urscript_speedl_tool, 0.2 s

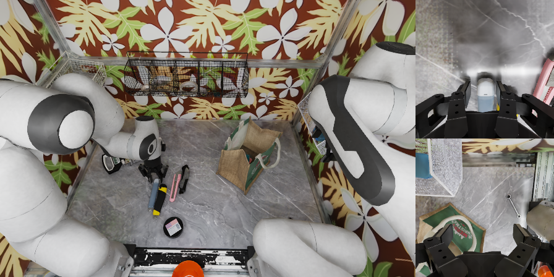R 356 506 378, 2 100 4, -1 4 -100, 85. L -242 863 452, -1 95 -30, 100 0 -6, 36. Camera 887, 0 77 63, 100 -1 0

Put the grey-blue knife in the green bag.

speedl(in_tool([0.000, 0.000, 0.000, 0.00, 0.00, 0.00]), a=5) # right
rq_move(0) # right
speedl(in_tool([0.000, 0.000, 0.000, 0.00, 0.00, 0.00]), a=5) # left
rq_move(255) # left
